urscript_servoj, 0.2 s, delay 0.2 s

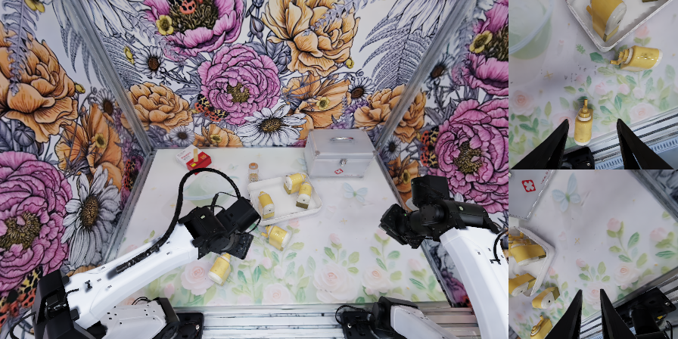R joints -11 62 61 -69 -4 35, 220 -335 192, 35 0 -94, -66 -71 -25, 25. L joints -50 75 62 -60 -11 -25, 199 113 163, 33 -11 -94, -39 -92 -3, 65. Camera -62 58 798, 65 -1 -76, -1 -100 0
servoj([-0.1845, 1.0883, 1.0697, -1.2070, -0.0646, 0.6076]) # right
rq_move(187) # right
servoj([-0.8763, 1.3105, 1.0903, -1.0407, -0.1836, -0.4428]) # left
rq_move(76) # left

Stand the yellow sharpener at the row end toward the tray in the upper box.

servoj([-0.8197, 1.0596, 0.9421, -1.2101, -0.0993, -0.3417]) # left
rq_move(73) # left
